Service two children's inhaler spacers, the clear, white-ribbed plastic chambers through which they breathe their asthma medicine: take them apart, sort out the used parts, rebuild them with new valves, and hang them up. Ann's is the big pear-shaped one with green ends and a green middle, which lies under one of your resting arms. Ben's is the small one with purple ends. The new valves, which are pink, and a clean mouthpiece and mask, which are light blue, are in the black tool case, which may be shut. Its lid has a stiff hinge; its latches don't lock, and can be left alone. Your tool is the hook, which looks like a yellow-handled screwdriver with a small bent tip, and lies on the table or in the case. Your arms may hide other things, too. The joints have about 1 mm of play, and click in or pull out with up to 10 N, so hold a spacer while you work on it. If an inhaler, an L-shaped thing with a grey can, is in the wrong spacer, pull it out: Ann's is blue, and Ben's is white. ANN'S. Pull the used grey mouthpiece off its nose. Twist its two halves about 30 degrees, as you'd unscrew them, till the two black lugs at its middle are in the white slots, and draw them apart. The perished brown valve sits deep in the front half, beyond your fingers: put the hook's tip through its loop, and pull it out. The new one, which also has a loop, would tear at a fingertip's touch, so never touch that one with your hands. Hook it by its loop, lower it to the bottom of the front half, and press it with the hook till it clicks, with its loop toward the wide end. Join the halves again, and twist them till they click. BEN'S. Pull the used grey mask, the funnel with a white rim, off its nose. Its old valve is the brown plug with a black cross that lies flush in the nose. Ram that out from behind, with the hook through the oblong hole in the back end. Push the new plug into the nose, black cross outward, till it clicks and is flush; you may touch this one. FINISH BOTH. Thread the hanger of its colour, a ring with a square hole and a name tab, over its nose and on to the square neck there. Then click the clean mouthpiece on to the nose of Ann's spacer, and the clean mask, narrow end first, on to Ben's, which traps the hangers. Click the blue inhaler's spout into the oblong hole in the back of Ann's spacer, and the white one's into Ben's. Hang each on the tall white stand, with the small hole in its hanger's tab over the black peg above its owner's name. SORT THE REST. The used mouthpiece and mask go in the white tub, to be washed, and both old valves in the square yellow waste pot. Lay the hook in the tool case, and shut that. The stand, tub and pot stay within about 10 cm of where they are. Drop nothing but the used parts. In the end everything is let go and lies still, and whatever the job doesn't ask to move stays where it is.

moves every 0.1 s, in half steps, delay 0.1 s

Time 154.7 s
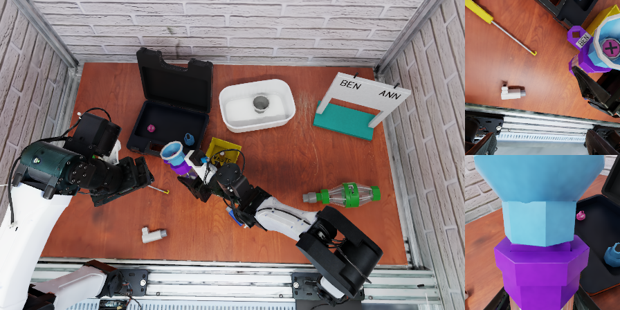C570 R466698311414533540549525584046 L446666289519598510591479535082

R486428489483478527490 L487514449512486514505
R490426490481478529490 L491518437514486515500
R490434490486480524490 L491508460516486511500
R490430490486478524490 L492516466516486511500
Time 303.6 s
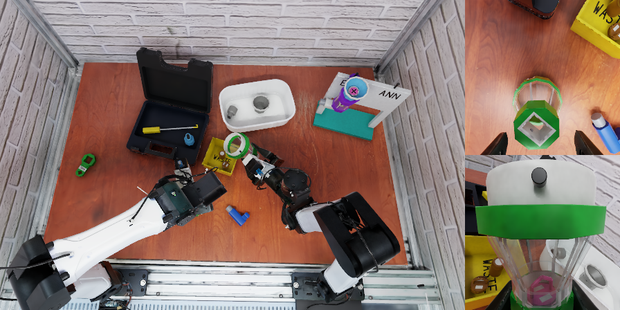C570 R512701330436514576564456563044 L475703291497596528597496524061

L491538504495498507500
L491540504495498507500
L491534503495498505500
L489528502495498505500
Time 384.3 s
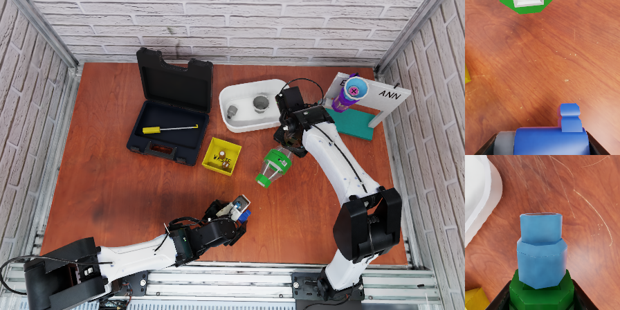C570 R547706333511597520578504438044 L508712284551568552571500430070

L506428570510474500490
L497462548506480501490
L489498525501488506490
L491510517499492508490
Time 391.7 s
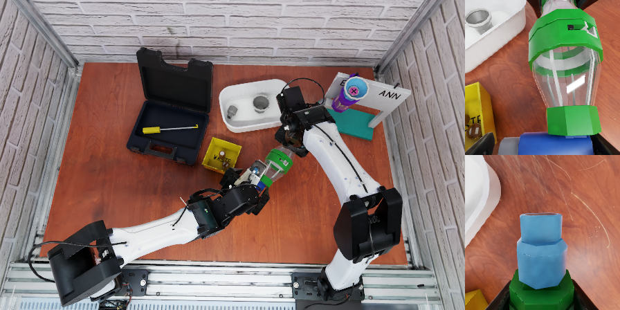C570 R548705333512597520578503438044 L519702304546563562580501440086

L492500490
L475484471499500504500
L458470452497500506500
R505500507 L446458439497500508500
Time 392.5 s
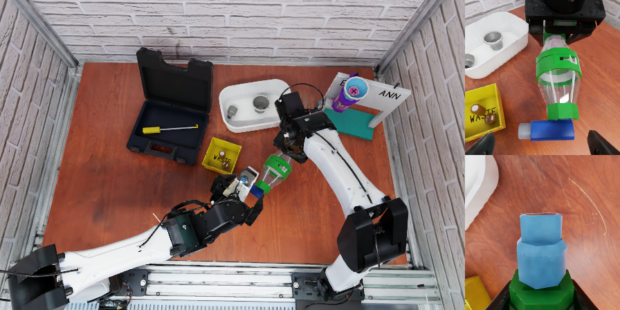C570 R547698326512596526580506440044 L513682293553553566580496440086

R553396510544496471490 L462554475487500526500
R550442515529500473490 L465566481485500528500
R550446517525498472490 L471558483488502524500
R550436517527496472490 L473554483488502522500
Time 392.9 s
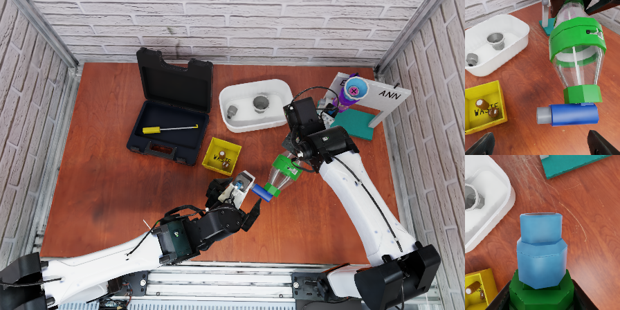C570 R551685325516590540582510444044 L511683292551555566580497440086

R557416512532494471490 L477548484490502521500
R550424515529496475490 L482536487491502517500
R558422518529498475490 L488526490494502513500
R563422523529498473490 L493518493494502509500
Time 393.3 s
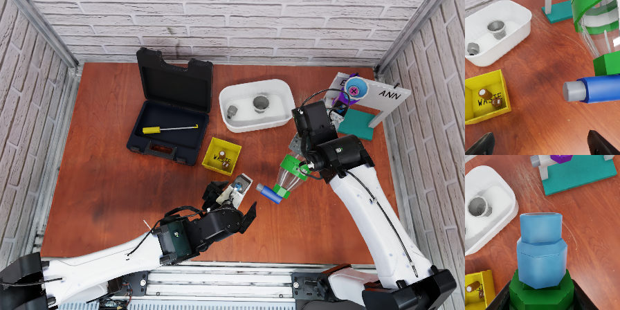C570 R555675323519585549585511449044 L508687290547561564580501441086

R569410525534498471490 L499512494
R564416526533502475490 L503504496
R566408530535502474490 L506498499
R569404535537500474490 L506494501
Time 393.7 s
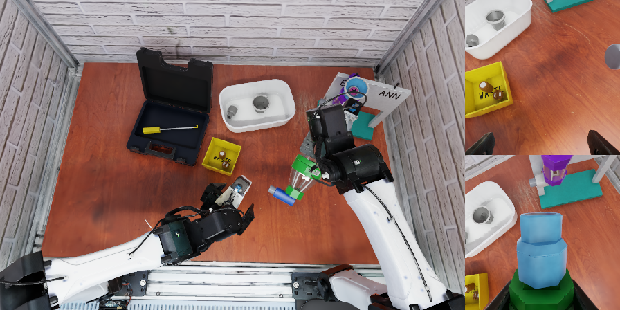C570 R560667321521580556588509454044 L507690290545564562580502440086

R576394540541500473490 L506492501
R566398540541502475490 L506492501
R565392544545502476490 L506492501
R570388549549502476490 L504492503
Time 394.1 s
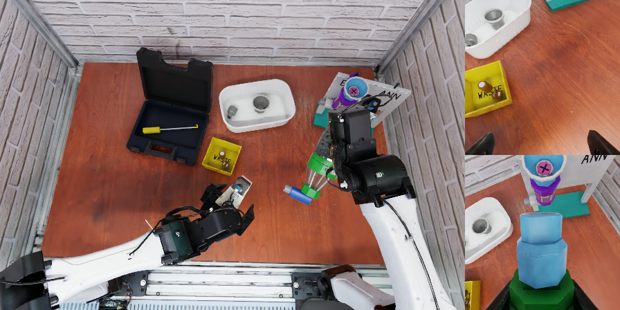C570 R567658321524573563590507458044 L507690289545564562580502440086

R582380553553504477490 L504492503
R568390549548504480490 L504492503
R564392550552500481490 L504492501
R567394555555496479490 L504494501
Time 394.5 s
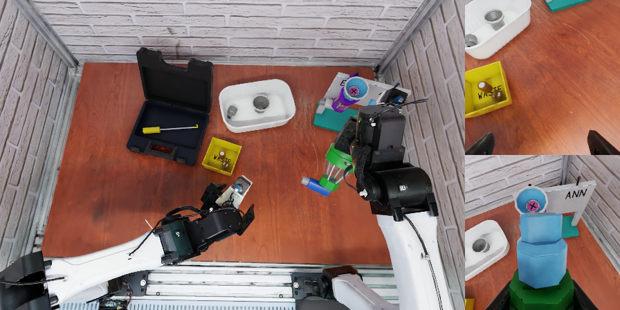C570 R576648324527563573591507459044 L507689290545564562580502440086

R573396556556498480490 L502496500
R579400557559498478490 L502496502
R581402559563496475490
R583418560564498473490
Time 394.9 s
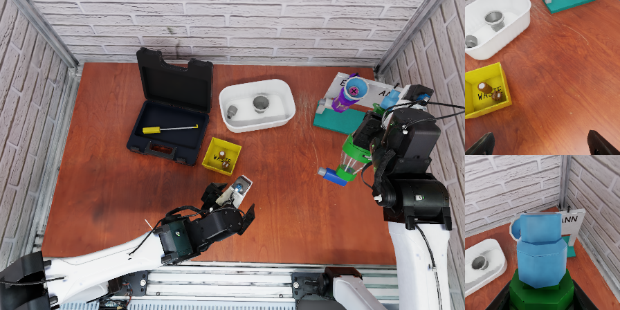C570 R585643327528552581592509462044 L507689290546564562580502440086

R581422557564498471490
R571430555565498469490
R568430553565498467490
R561434547565498467490
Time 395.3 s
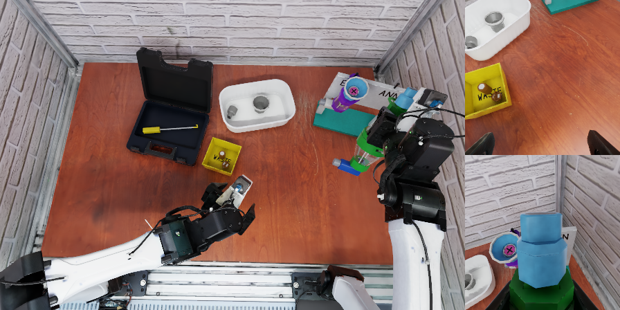C570 R596648332529539587593509465044 L508689290546563562580501440086

R559434543565500467490
R553442542563502467490
R551452542561502468490
R547462541558502470490
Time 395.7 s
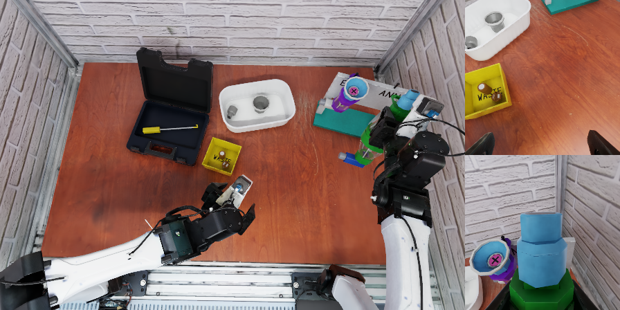C570 R601654337528526593595508469044 L508689290546563562580501440086

R547464535556504469490
R540440524554506473490
R536432517547506474490
R534426512545508476490
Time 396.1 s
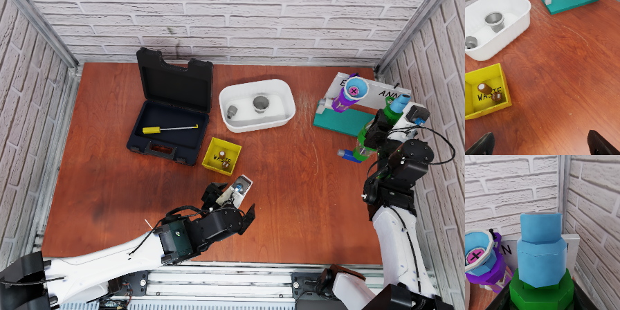C570 R604664341526518595596507473044 L508689290546563562580501440086

R535438510538508478490
R535454508532508481490
R535458506529510483490
R534456504529510483490
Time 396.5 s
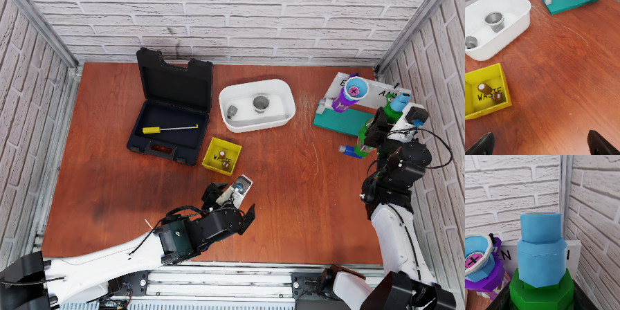C570 R605665343525513596596506474044 L508689290546563562580501440086

R534452504529510483490
R534452504528510483490
R534452504528512483490
R534452502528512483490
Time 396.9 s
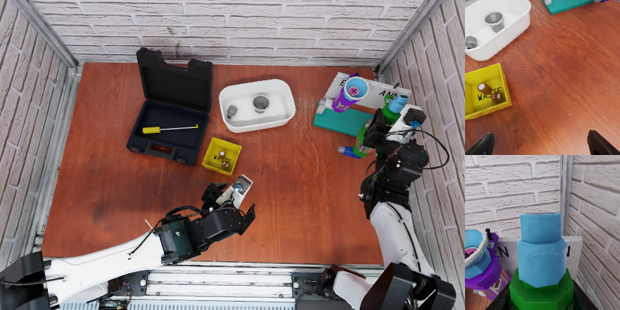C570 R605667344524512596597506475044 L508689290546563562580501440086

R532450502528512483490
R533446500528512483490
R533440500528512483490
R533440500528512483490
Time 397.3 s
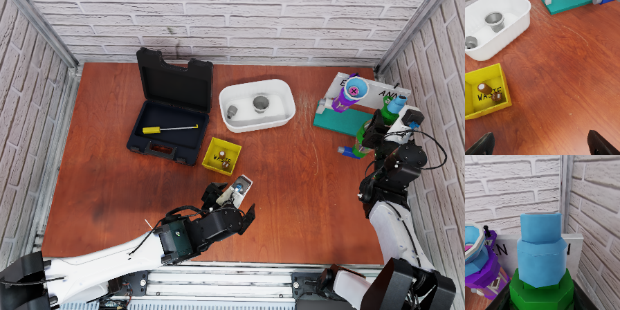C570 R605669344524512596597506475044 L508689290546563562580501440086

R533440500527512485490
R533440500527512485490
R527442499525510484490
R518442499525508486490
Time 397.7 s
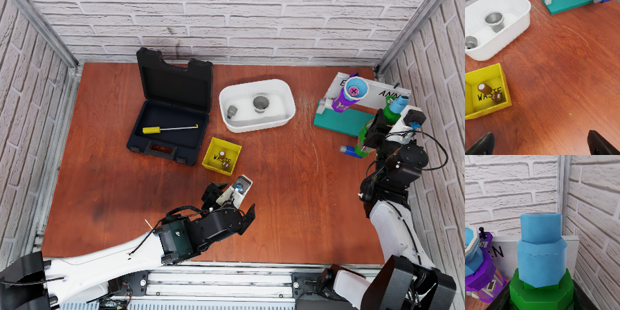C570 R608668344526510596596504473044 L508689290546563562580501440086

R510442500524504488490
R506448499522502492490
R504458499518502493490
R502470500513502496490
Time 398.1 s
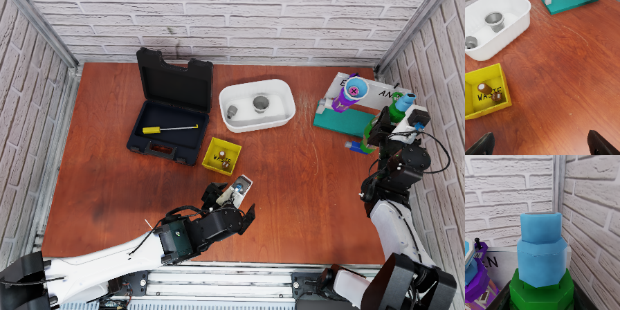C570 R609663344529503596596502471044 L508689290546563562580501440086

R500480500509500497490
R498490500
R498496502
hold
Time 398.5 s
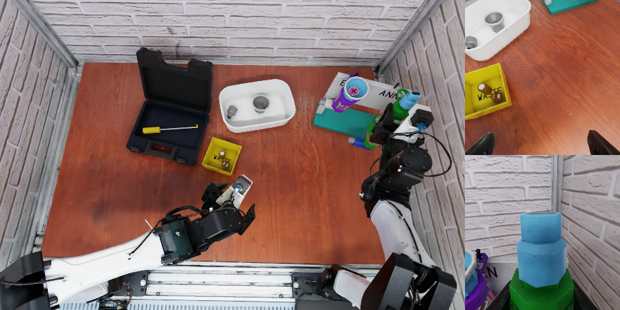C570 R609660344529498596596502471044 L508689290546563562580501440086

R498504502
R498504502
R498504502
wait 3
R503504517
R508506532
R511504543
